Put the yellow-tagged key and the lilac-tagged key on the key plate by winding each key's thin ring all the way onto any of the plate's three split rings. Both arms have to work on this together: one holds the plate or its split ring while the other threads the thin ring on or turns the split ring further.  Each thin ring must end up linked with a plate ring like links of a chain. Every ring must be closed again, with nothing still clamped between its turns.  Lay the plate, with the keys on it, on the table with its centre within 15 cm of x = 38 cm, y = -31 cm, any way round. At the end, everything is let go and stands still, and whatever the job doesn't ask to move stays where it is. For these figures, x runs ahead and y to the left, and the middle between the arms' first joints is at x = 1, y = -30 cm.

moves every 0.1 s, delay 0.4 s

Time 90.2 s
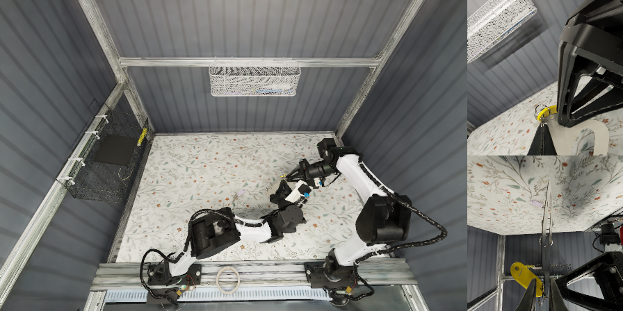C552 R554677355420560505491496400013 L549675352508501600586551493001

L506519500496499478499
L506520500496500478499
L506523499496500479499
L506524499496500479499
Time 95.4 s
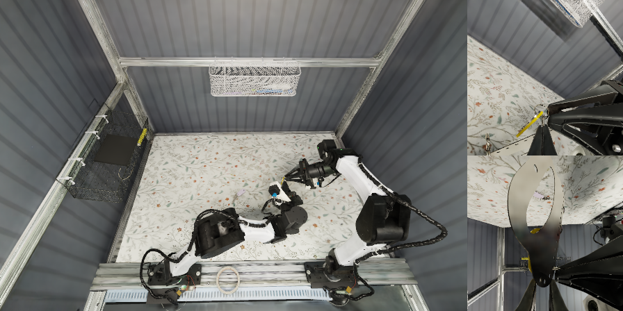C552 R553676355415553505492497400013 L552678352508502600577437495001

L500503500
L500503500
L500503500
L500503500
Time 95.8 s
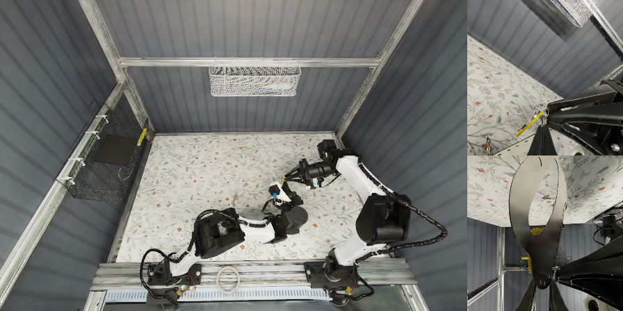C552 R553676355415553505492496400013 L552678351508502600577437495001

L500503500
L500503500
L500503500
L500502500
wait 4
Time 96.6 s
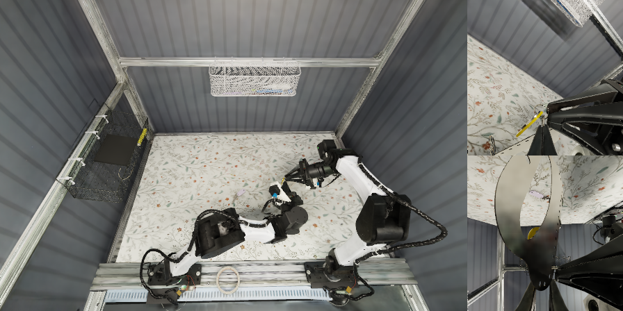C552 R553676355415553505492496400013 L552679351508502600578437495001

hold
hold
hold
hold
